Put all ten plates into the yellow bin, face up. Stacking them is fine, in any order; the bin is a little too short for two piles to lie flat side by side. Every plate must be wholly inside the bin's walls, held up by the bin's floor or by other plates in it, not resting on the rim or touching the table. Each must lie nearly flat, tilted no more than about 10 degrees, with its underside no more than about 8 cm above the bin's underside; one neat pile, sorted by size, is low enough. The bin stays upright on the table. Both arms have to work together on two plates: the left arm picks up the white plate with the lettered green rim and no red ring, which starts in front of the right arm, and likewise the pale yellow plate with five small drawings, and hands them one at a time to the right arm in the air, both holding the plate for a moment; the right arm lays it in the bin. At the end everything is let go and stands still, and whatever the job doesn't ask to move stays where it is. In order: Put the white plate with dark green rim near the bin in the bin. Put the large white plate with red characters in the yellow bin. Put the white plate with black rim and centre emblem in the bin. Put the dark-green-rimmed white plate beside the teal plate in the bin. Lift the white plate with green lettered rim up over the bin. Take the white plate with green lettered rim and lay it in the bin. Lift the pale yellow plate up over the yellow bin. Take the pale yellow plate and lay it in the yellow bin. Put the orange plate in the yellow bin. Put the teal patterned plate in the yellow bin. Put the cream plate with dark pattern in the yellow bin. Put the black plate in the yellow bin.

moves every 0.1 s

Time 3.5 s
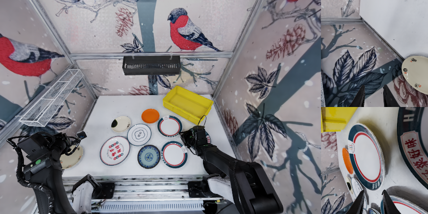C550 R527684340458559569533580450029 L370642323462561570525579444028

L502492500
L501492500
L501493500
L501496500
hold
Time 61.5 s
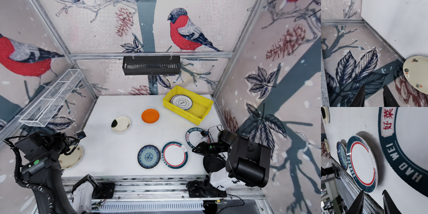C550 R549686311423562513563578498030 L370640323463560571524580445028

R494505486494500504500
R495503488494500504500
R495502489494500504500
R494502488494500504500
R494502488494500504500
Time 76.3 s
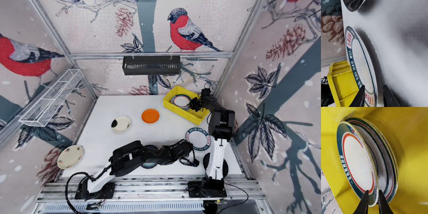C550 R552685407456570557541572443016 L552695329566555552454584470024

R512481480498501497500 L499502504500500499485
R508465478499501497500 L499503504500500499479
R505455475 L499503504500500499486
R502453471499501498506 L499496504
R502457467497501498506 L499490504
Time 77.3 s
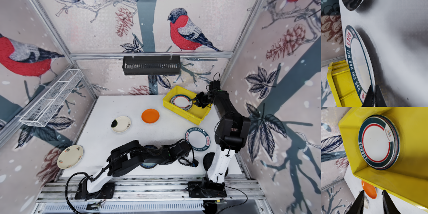C550 R553656393458569558542572445030 L549693328564558551451582469005

R501470469496501499500 L484448488503499493496
R502481476496501499500 L495454494503499491496
R502488481496501499500 L503464500503499491496
R502490484497501499500 L501472503502498493496
R503487485 L500473504502498493496
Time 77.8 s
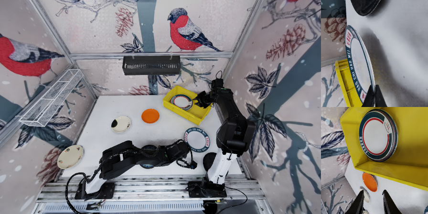C550 R553651388457571556541570442031 L546687325565557550451582470005

R503483486 L500473504502498493496
R503483487 L501474504502498493496
R503485489 L502476504502498493496
R503489490 L503483503502498494496
R503491491 L502492502501499496496
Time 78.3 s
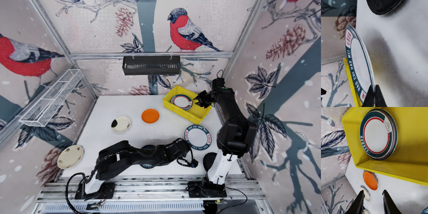C550 R553649386458571556541570442031 L547680325567552553457585471005

R503492492
R503491492 L499504500
R502492493 L500504500
R502495495 L500503500
R502499498 L501502500
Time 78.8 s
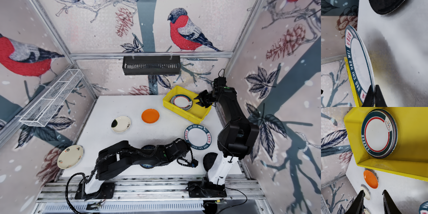C550 R553646385458571557542571443031 L547680325568551553458586471005

R502503500 L500503500
R502505500 L500503500
R501504501 L500503500
R501504501 L500503499
R501503501 L501502499
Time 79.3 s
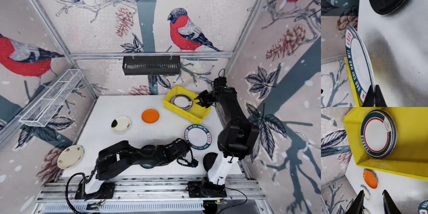C550 R554646384459571557542570442031 L547680325568551553458586471005

R500503501 L500503499
R500503501 L500503500
R500503501 L500503500
R500503501 L500502499
R500503501 L500502499
R500503501 L500502499
R500503501 L500502500
R500503501 L500502500
R500503501 L500502500
R500502501 L500502500
R500503501 L500502500
R500503501 L500502500
R500502500 L500491501
R500502500 L499480502499499501496
L497472508
L496463515499498501496
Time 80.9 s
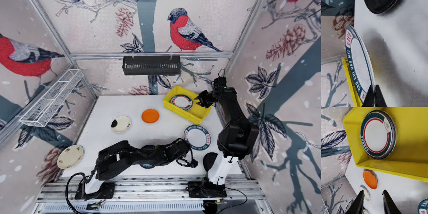C550 R554646385459571557542570442031 L546681325566554552455584470005

L494454527500497499496
L490450539500496498496
L487453543500496498496
L485460544500497499496
L485466540500498500496
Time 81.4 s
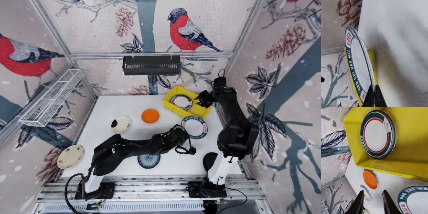C550 R554646385459571557542570442031 L542672341562555555457583465005

R501495492502499501500 L486468538501499499496
R502489485503499503500 L487469538501499499496
R502483479505499504500 L487469540
R502470470511498506500 L488472541501499499496
R500461465517497507500 L488478541501499499496
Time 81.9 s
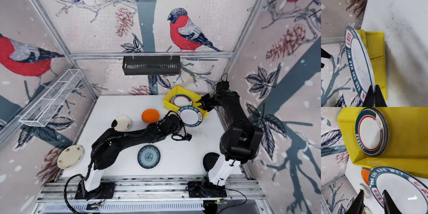C550 R557648378457570557538571441031 L536663358561553558461585464005

R500468461519497508500 L489488537
R500477464520496509500 L490499533
R498492471519496509500 L492507525498502503496
R497498481518495508500 L495509517498502504496
R496498488517495506500 L498505510499502503496
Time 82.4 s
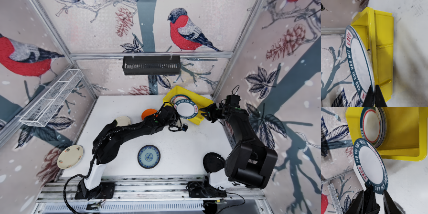C550 R559650363451557566529582451031 L531662370560553560462585463005

R496493494516495504500 L501501505499503502496
R496490496515496502500 L502498503
R495489497513496502500 L501498503
R495489497511497501500 L500499504
R496490497510497501500 L500500504
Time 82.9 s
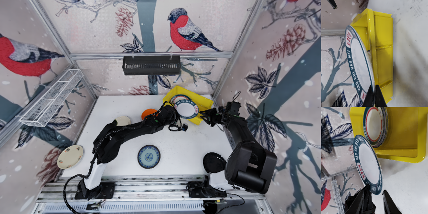C550 R559654362448550569527587458031 L532662369561554558461584463005

R496488497509497501500 L500500504
R497489497508498501500 L499499503
R496490496507498500500
R496492496506498500500
R496490496506498500500
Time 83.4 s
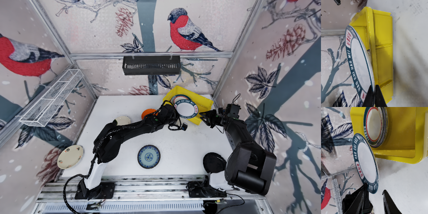C550 R559656361447548570526588460031 L532662370561555558460584463005

R496488498506498500500
R496487498506498500500
R496486498505498500500
R496486497505497500500
R496486497505498500500
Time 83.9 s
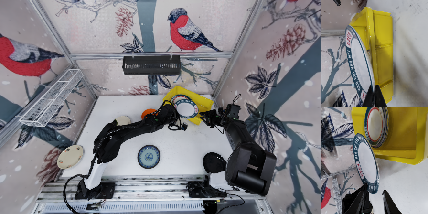C550 R559655361447546571526589462031 L532662370561555558460584463005

R496488497504498500500
R497493498
R498498499
hold
R500502500
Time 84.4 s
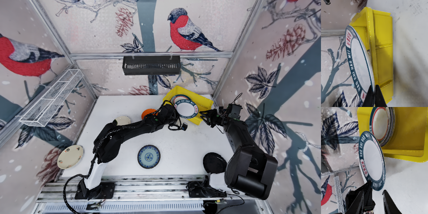C550 R558652360446544572527590466031 L532662370561555558460584463005

R500502500
R500502500
R500502500
R500502500
R500502500
R500502500
hold
R500502500
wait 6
R497509504
R493517507
R491523511501500501500
R491522513
R494514515504502499500
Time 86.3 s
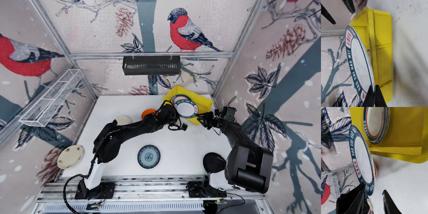C550 R555660361444545569526589463031 L532662370561555558460584463005

R496506516504503498500
R497502517504503498500
R497501516504503498500
R498502514503503499500
R498502512502503499500
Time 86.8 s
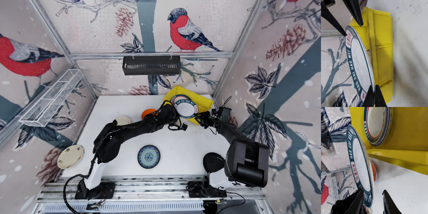C550 R552663364444543571526590465031 L532662370561555558460584463005

R499502512502503499500
R499501511501503499500
R500500509
R501499507
R504497504502502499488
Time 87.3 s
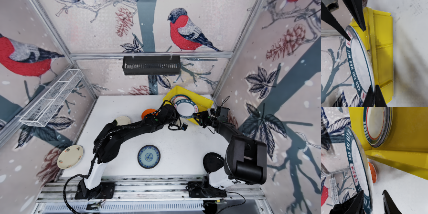C550 R551665366444543571526590465031 L532662370561555558460584463005

R505496503502502499488
R505496503502502499474
R503496502502501499481
R502496502502501499495
R502496502
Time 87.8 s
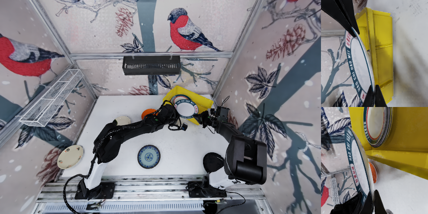C550 R551664366444543571525590465005 L532662370561555558460584463005

R502496502
R503496502
R502497502
R502497502
R502497502
R502497502
R502497502
R502497502
R502497502
R502497502
R502497502
R501498501
R501498501
R501498501
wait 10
L500501500500500500527
L500502500500500500527
L500502499500500501519
R495499498498499503497 L499503499
